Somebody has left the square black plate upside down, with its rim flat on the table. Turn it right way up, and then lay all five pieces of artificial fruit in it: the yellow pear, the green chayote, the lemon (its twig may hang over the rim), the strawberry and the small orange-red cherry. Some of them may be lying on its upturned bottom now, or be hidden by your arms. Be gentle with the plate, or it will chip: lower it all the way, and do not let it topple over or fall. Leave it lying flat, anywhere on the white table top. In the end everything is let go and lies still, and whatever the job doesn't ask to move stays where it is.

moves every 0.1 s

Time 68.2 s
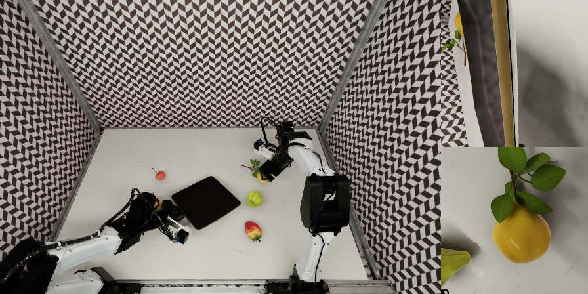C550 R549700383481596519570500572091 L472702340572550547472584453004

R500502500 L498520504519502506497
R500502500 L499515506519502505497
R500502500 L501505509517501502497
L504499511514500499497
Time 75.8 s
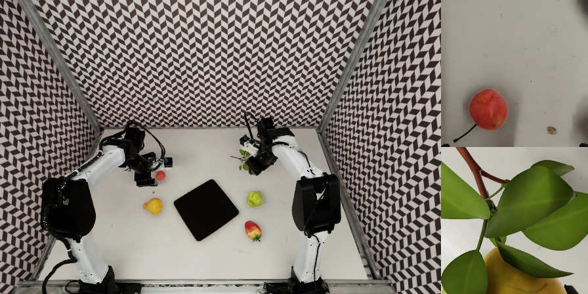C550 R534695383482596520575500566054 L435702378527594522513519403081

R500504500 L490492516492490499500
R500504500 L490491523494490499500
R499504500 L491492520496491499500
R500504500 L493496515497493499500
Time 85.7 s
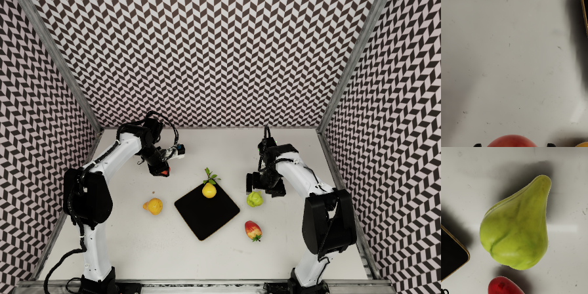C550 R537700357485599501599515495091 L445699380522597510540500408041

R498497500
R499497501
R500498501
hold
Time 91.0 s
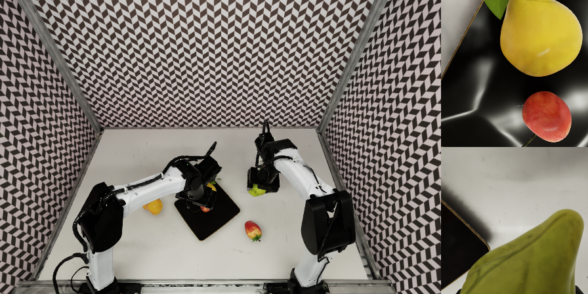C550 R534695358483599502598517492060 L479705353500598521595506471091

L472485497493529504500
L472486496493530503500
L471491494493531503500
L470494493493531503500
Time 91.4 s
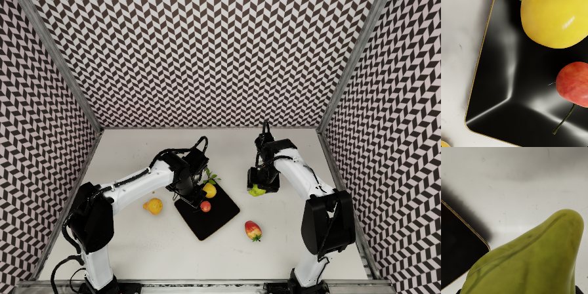C550 R534695358483599502598517492060 L469702354501599515583507444091

L471495493493532502500
L471493494494532500500
L472492494494532499500
L472492493494532498500
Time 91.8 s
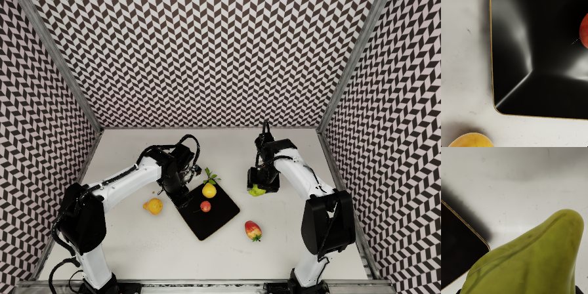C550 R534695358483599502598517492060 L459701354503600509565505424091

L473492493494532497500
L473494493495532496500
L473494492495532495500
L474493492496533495500
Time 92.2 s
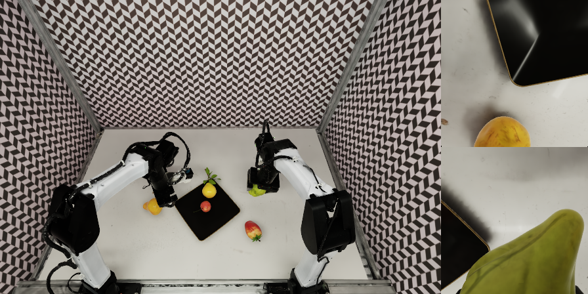C550 R534695358483599502598517492060 L449700354507600503542500409091

L475492492496533494500
L476493492497533493500
L475494491497532492500
L476494491497532491500
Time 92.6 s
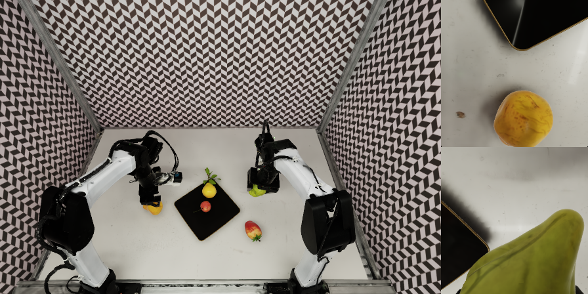C550 R534695358483599502598517492060 L441699354510599500519498402091

L485494491498524492500
L489495491498523492500
L491495490499521492500
L489496491499519492500
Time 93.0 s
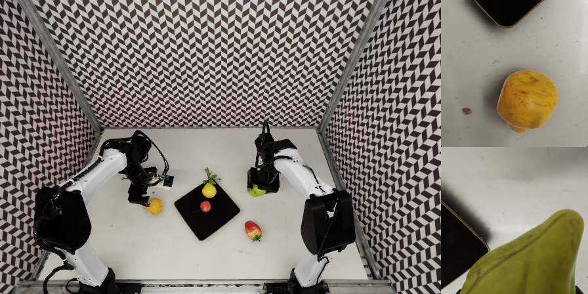C550 R534695358483599502598517492060 L434699354515599497495498400091

L491496491498515493500
L496498491498514493500
L499500491498513493500
L499503491498512493500
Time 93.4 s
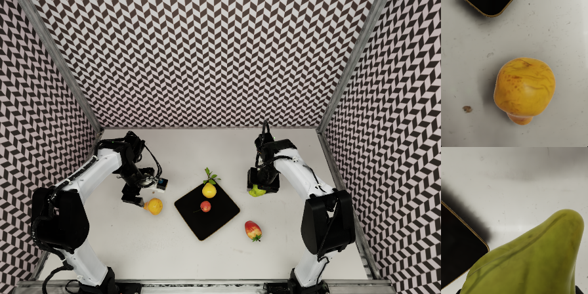C550 R534695358483599502598517492060 L431699354518598496484499401091

L499504492499512493500
L499505493499511493500
L501503496500509494500
L503500497500506494500
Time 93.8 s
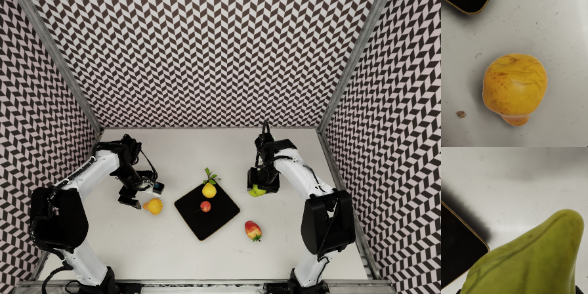C550 R534695358483599502598517492060 L429701353520598494474499403091

L504499497499504495500
L504498496499502496500
L504499496498501496500
L504499496498501496500
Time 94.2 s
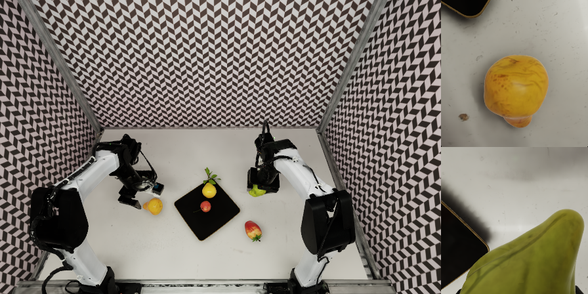C550 R534695358483599502598517492060 L430701353522597494471501404091

L503498496498501497500
L502499497
L501499497
L500499497
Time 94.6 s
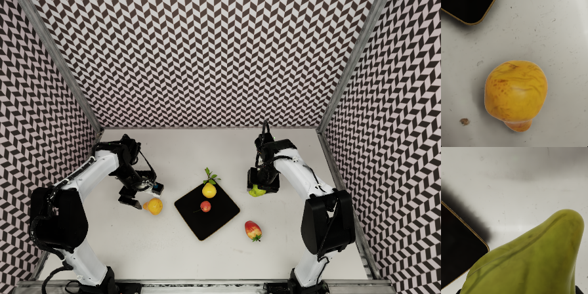C550 R534695358483599502598517492060 L431701353524597493471501404091

L500500498
hold
hold
hold
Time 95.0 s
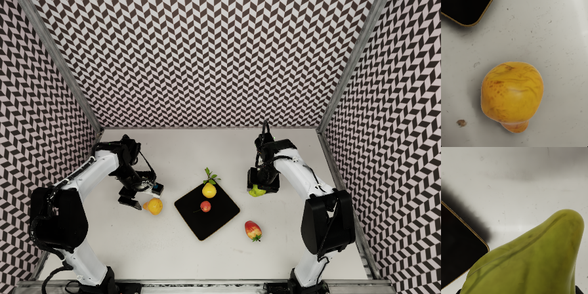C550 R534695358483599502598517492060 L430701352524597492471500404091

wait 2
R488501498499507497490 L502509501500495500500
R477503495499515494490 L505518500500491500500
R466504493500521492490 L508526500500489500500
R464503493502525491490 L510529501501488500500
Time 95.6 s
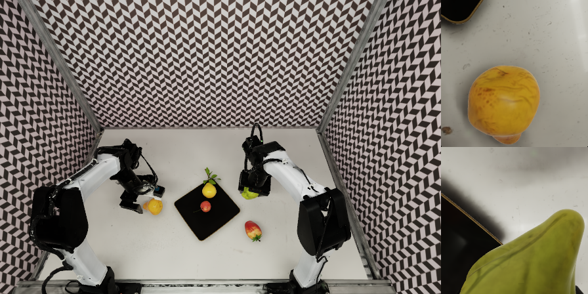C550 R526697355489599502598511482060 L431706350524597491477497403091

R467502496505529491490 L512528505503491500500
R469501498507531491490 L513529507504493499500
R468500500510532493490 L512528507504496499500
R468500501512532495490 L512529507503497499500
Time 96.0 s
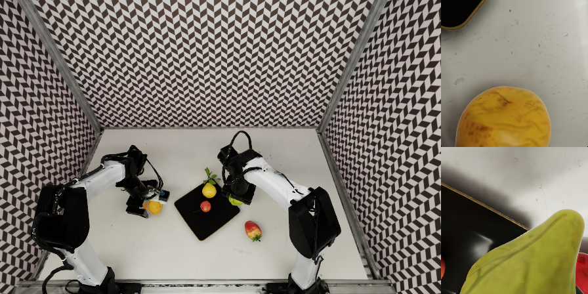C550 R514699351499600506591504459060 L433714350524597493482498402091

R466502503513531497490 L509521506503498499500
R466506504514530498490 L507513506503498499500
R472518505511522499490 L505506506502498499500
R478527506509515500490 L504504504
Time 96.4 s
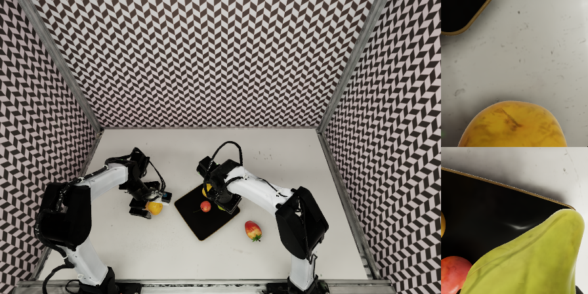C550 R503704348504599514580506441060 L434717351524597495483499402091

R487525507506510500490 L504504502
R494526507505506500490 L504504502
R497525508505504500490 L504504501
R498516506504502500490 L502504500500499500460
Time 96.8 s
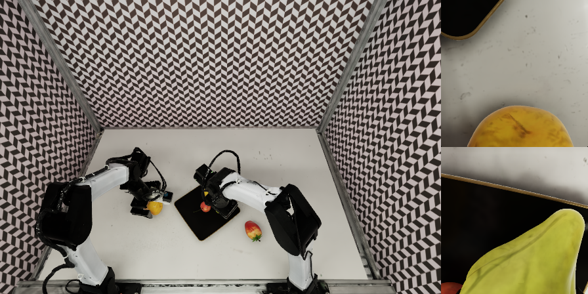C550 R502714348505599516576506436060 L435718351525597496483500401082

R497508505504501500490 L501503499500499500460
R497500505504500500490 L500501499500500500460
R498500504 L500501499500500500460
R499500503 L500501499500500500460
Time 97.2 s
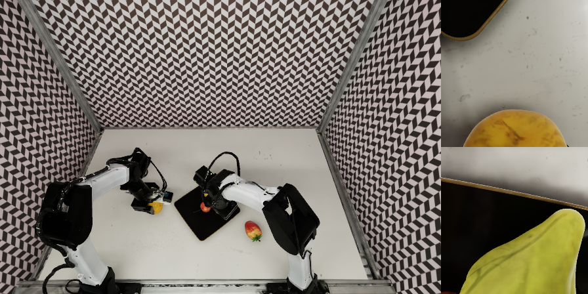C550 R502715349505598517576507435060 L435718351525597496484500401055

R499500503 L500501499500500500460
R499500502 L500501499500500500460
R499499502
hold
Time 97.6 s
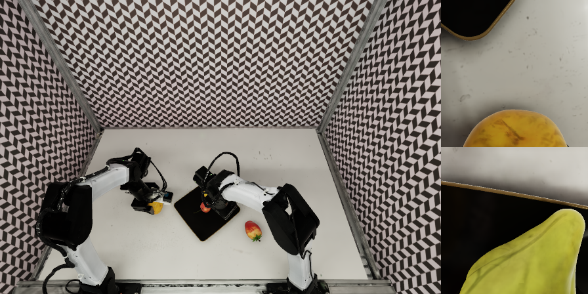C550 R502715349505598518576508436060 L435718351525597496484500401055

L500489499
L500478499
L500464499
R502500498 L500449500
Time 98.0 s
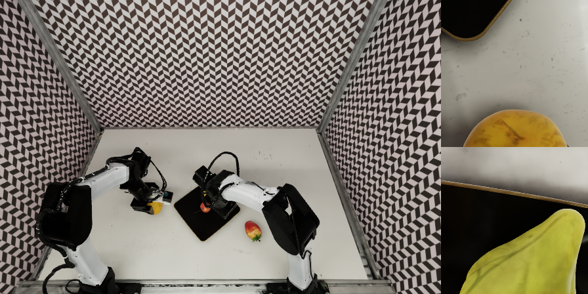C550 R501715350504598520576510436060 L435715351525597494484498401055

R502500498 L500452503
R502500498499500499514 L499450500
R502500498499500499514 L498450495
R502500498499500499513 L498456495
